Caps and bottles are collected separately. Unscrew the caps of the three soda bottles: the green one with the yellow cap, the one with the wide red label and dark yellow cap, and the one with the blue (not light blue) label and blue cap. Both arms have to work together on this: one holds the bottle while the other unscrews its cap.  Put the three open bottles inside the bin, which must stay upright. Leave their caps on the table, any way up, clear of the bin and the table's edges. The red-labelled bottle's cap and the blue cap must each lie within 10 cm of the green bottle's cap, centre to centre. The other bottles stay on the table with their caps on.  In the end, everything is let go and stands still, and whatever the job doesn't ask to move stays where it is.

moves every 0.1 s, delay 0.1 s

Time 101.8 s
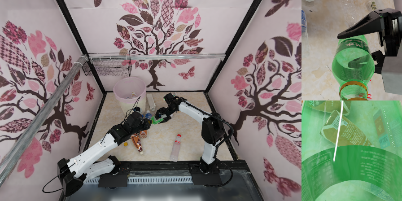C550 R512688356434575488450470581057 L498665339556559558577437490028

hold
hold
hold
hold
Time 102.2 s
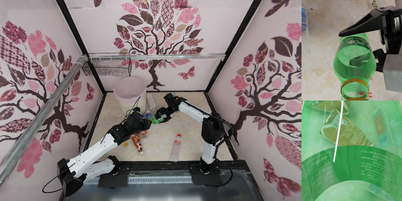C550 R512688356435575488450470581057 L498665338556560557577437490028

hold
hold
L495499497501500502490
L489499493501501503490
L477505488501501507490
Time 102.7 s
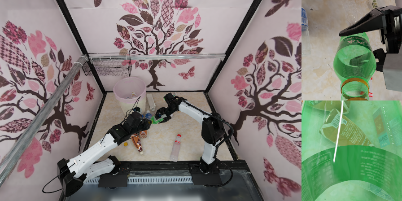C550 R512688357435575488450470581057 L497665338556560557578438489028

L467512484501501510490
L466520483500502512490
L464534484498502516490
L464545485496502519490
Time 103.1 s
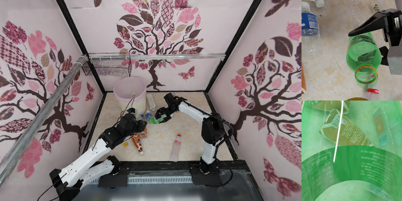C550 R512688357435575488450470581057 L488663335553559560580442486028

L463550485495502520490
L470542487495502516490
L470541488495502516490
L470542489495502516490
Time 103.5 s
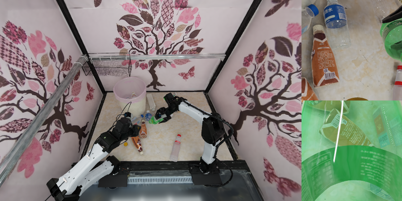C550 R512688357435575488450470581057 L478671332544567560588454486028

L466547487494502517490
L473541488494502515490
L473540488494502514490
L472542488493501515490
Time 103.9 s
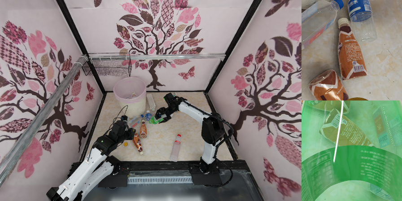C550 R512688357435575488450470581057 L469679330536572560593465487028

L465546487492500516490
L472540487492500513490
L472539487492500513490
L472541486491499512490
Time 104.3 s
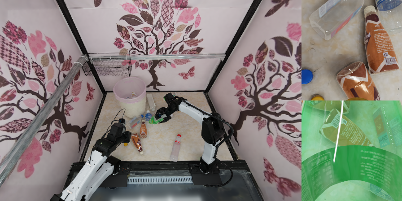C550 R512688357435575488450470581057 L460688328525577558597476490028

L466545486489498513490
L473539486490498511490
L474538486489499510490
L474540485489498509490
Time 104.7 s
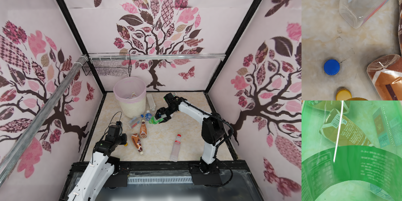C550 R512688357435575488450470581057 L450697327514583555599486496028

L467545484488495510490
L476538485489497508490
L479537488490498507490
L478539490491497506490
